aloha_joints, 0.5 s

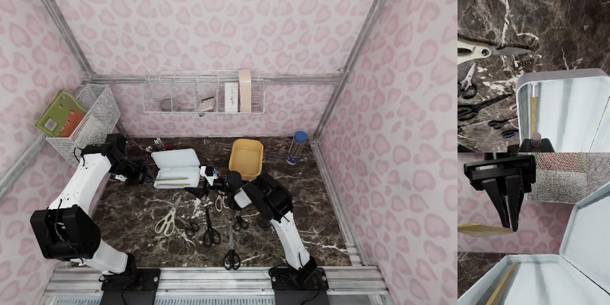R joints 38 130 61 85 -44 6, 338 108 174, 12 98 18, 99 -13 8, 86. L joints 6 91 83 -72 26 -80, 320 259 198, 18 -43 -89, 97 -7 23, 5. Camera -113 -59 885, 64 1 -77, 0 -100 -1
[0.106, 1.580, 1.444, -1.259, 0.456, -1.396, 0.05, 0.666, 2.271, 1.061, 1.480, -0.763, 0.113, 0.96]

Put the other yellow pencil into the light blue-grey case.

[0.087, 1.601, 1.428, -1.226, 0.459, -1.416, 0.00, 0.666, 2.271, 1.061, 1.480, -0.763, 0.113, 0.81]
